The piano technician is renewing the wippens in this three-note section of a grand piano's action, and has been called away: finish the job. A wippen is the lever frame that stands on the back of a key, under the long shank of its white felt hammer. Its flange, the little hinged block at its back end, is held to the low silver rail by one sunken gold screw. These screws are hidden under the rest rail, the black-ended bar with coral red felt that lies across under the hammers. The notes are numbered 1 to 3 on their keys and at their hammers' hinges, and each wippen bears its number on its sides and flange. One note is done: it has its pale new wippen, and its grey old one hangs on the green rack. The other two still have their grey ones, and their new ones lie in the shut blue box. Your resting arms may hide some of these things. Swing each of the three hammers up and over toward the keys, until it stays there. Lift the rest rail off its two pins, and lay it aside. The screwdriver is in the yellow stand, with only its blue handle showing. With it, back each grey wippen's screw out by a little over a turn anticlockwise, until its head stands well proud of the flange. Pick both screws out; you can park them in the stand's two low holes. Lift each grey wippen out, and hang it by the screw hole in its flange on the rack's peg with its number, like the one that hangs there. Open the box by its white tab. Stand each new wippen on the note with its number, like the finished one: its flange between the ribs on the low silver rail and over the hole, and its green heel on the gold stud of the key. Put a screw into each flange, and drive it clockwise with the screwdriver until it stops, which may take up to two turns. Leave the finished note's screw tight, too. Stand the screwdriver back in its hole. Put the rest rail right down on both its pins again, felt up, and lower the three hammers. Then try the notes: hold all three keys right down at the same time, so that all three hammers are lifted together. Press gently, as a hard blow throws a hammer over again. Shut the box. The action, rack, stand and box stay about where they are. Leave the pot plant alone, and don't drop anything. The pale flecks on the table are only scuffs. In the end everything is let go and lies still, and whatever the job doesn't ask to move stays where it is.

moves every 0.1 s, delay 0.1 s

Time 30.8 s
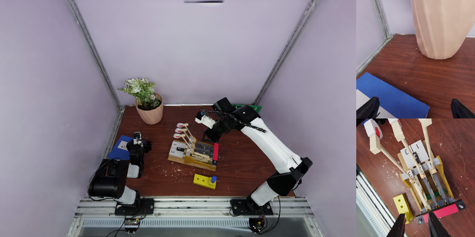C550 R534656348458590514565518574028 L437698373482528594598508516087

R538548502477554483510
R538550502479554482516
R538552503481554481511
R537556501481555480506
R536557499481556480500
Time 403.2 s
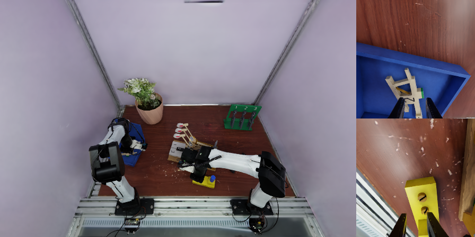C550 R525706313499600495543505590024 L426706355499600499490499401024

R502504507504505497500
R503505506503504496500
R504505505503503496500
R504505504502502496500
R504506503501501497500
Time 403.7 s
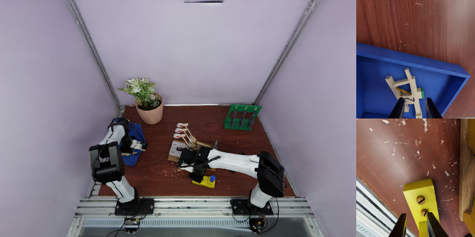C550 R524706315499600498548502588024 L426706355499600499490499401024

R503505501
R502503500
R501502499
R501502499
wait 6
R501501499
hold
R501505501
R500509503501501501500
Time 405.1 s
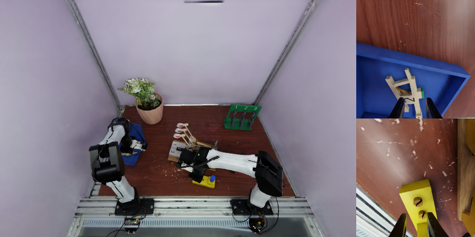C550 R525707315501600499548500588024 L426706355499600499490499401024

R499512504
R499513504
R499512503500500501500
R501513502500500500500
R501508501
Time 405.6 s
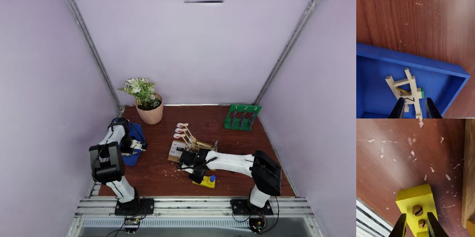C550 R526712316501600499549500587024 L426706355499600499490499401024

R500504501
R499500502
R499499502
hold
hold
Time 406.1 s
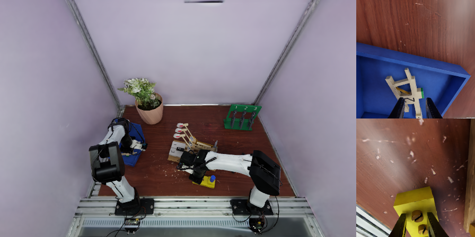C550 R526714316502600499549500587024 L426706355499600499490499401024

R500499501500500500492
R500499501500500500492
R500499500500500500486
R500500500500500500488
R500499500500500500490
R500499500500500500491
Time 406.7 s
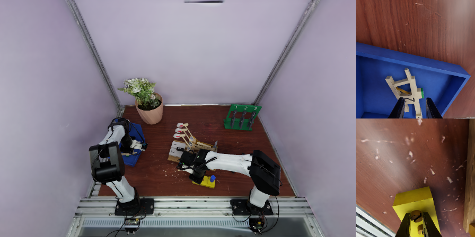C550 R526714316502600499549500587014 L426706355499600499490499401024

R500500500500500500495
R500499500500500500495
R500493500501500502495
R500486500502500505490
R501479500504500507490
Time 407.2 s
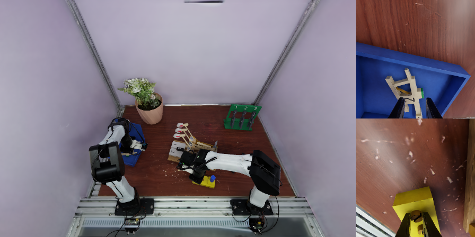C550 R526714316501600499549500587014 L426706355499600499490499401024

R501473499505500509490
R500477500504500507490
R500486500502500504490
R501495499
R501497499
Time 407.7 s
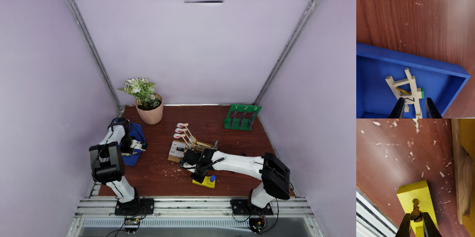C550 R526708316494600503549501587014 L426706355499600499490499401024

R501497499
R501497499
R501497499
R501497499
R500497500
R500497500
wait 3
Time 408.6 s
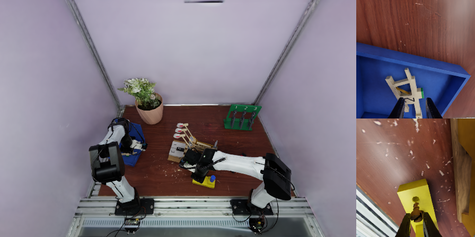C550 R526707316494600503549501587014 L426706355499600499490499401024

hold
R521479500498506496490
R541458501496512491490
R548441509496519492490
R543433517498523495490
R539441526499528497490
R539449532499532496490
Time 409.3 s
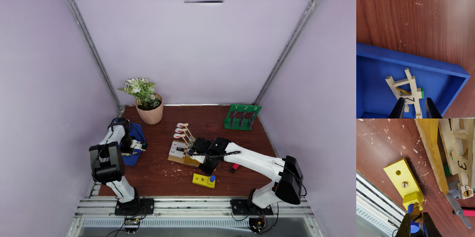C550 R538689321497600502564501577014 L426706355499600499490499401024

R536468546500537497490
R532482558501540499490
R524508562500538499490
R517525563500534499490
R509536557501528499490
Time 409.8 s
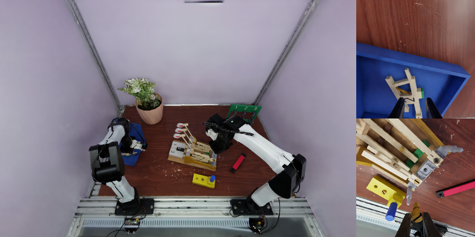C550 R552678341498600504592500538014 L426706355499600499490499401024

R504539556503524500490
R501533541504516501490
R502528527504511501490
R503521513502506500490
R503516506499504499490
